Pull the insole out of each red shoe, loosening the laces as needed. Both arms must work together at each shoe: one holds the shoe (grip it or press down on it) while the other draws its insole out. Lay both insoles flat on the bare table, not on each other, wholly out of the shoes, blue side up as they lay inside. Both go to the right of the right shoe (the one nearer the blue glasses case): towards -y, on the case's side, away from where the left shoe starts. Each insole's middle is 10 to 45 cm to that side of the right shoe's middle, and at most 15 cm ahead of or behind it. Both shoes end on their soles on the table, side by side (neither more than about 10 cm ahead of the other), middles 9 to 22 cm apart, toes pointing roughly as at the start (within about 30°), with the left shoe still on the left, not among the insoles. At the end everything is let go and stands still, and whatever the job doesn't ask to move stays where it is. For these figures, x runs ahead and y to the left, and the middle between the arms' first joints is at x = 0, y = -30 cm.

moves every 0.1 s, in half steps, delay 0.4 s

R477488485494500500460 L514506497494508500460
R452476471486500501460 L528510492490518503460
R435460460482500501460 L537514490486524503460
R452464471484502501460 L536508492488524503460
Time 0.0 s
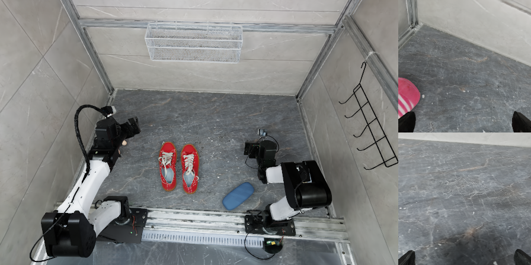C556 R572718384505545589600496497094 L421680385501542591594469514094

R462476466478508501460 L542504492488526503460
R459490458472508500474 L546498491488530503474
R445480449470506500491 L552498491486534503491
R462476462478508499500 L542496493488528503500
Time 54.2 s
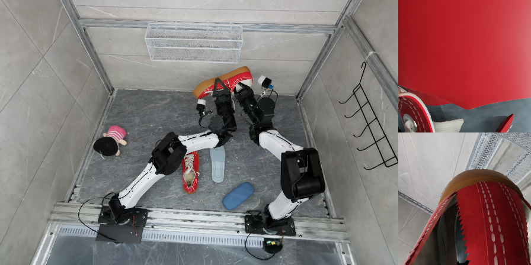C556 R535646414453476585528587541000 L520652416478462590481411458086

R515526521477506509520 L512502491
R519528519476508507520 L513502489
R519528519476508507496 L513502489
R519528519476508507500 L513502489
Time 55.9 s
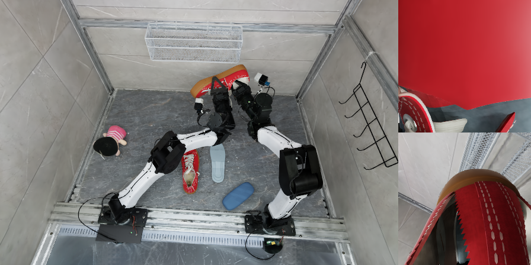C556 R533647416451480585527589537000 L517653418475464590483410459086

R512506505494506502500 L509490487508506494490
R510506505496506502500 L509488487508508494490
R510504503496506502500 L509488487510508493490
R510502503496506502500 L509488487510508493490
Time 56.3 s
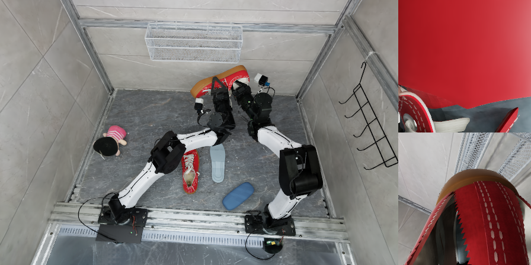C556 R534648417452481586526590534000 L517654418475465590485409460086

R510502503498506502500 L509486485510508491490
R508500502 L509486485510508491490
R508500502 L507486486510508491490
R508498502 L507484484511508489490
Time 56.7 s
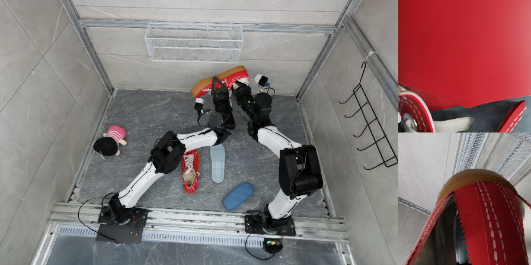C556 R534649417452482586526591533000 L518654418475465590486409461086

R506498502 L507484484511508489490
R506496500 L507484484511508489490
R506496500 L507484484511508489490
R506496500 L507482484511508487490
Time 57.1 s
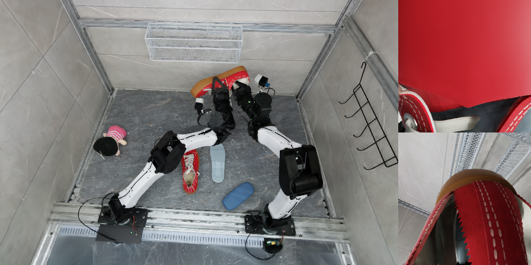C556 R534650417453483587525591532000 L518654418475466591487409462086

R506494500 L505482484511508487490
R504494500 L505482484513508487490
R504494500 L505482482513508487490
R504492500504502498500 L505482482513508487490
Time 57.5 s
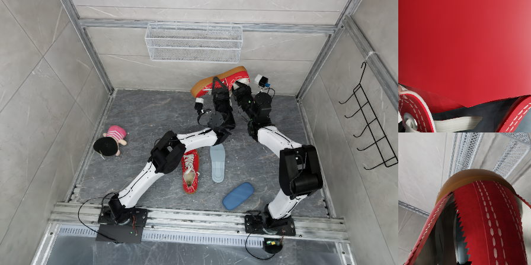C556 R534650417453484587525592531000 L518654419475466591487408462086

R504490496510502499500 L505482482513508487490
R504488494516500499500 L505482482513508485490
R504486492520498501500 L505482482513508485490
R503484490526496500500 L505482482513508485490
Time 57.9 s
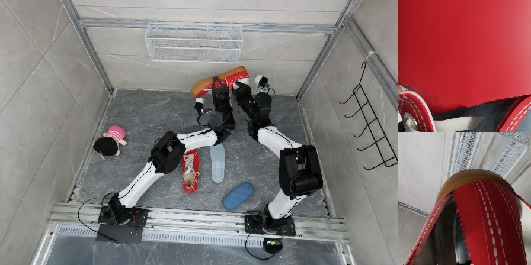C556 R534650418454484587525592530000 L518654419475466591488408462086

R501482486528494502500 L505482482513508485490
R501480484530492500500 L505484484511508485490
R499478482532492500500 L503486484511508483490
R497472478532492498500 L503484484511508483490
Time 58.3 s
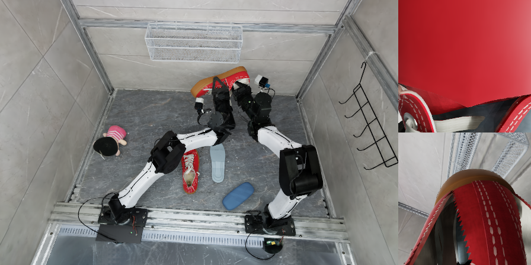C556 R535650417454483587524592530000 L518654418476465591489408462086

R495468476534490496500 L501484484511508481490
R492466472534490496500 L499486484509508481490
R492466472534488494500 L499486484509506479490
R492468474532488494500 L497488486509506479490
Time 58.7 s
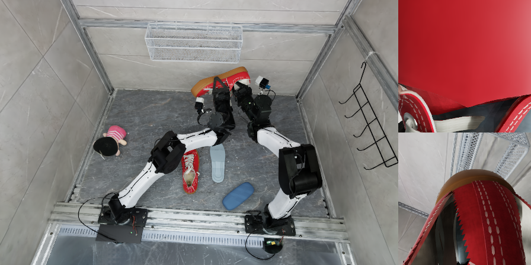C556 R535650417455480587521592532000 L519654418477464591490408461086

R491468477532488494500 L497488486509506481490
R491468477532488492500 L497488486507506482490
R491470477532488492500 L497488486507506482490
R491470477532488492500 L497488486507506482490
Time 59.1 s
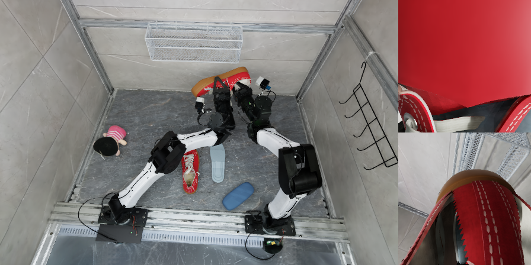C556 R536650417456478587520592534000 L519654418478464590490409461086

R491470477530488492500 L497490486507506482490
R491470477530488492500 L497490486507506482490
R491470477530488492500 L497490486507506482490
R491470477530490492500 L497490486507506482490
R491470477530488492500 L497490486507506482490
R491470477530490492500 L497490488507506482490
R491470477530488492500 L497490488507506482490
R490468475534488494500 L497490488507506482490
R490466473538486494500 L497490488507506482490
R488464471538486494500 L495490488507504484490
R488466469538486494500 L495490490505504486490
R492468466538486492500 L497492490505504488490
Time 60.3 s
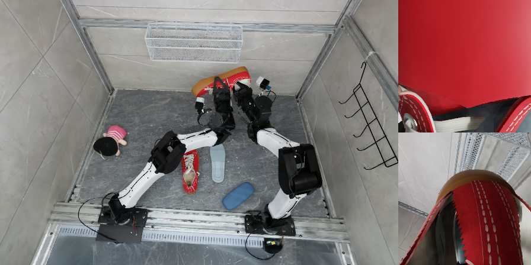C556 R536649417456477587520592535000 L519654418478463590489409460086

R492470466538486492500 L498494492503502488490
R494474464535488490500 L496494494503502490490
R496476462533488488500 L496494496503502490490
R497478458533490486500 L494494496501502490490
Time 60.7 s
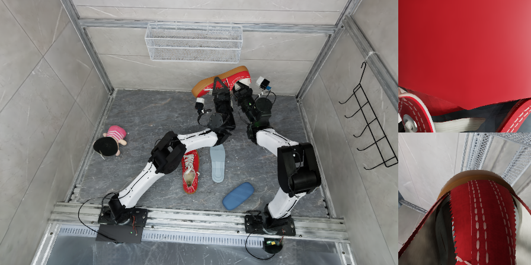C556 R535648416455471585516591539000 L519653417478463590486410459086

R497478456531490486500 L492492498502500492490
R497480456531490484500 L488490499502500492490
R497480454529490484500 L486488501502498494490
R495480456529490482500 L484488503502496494490
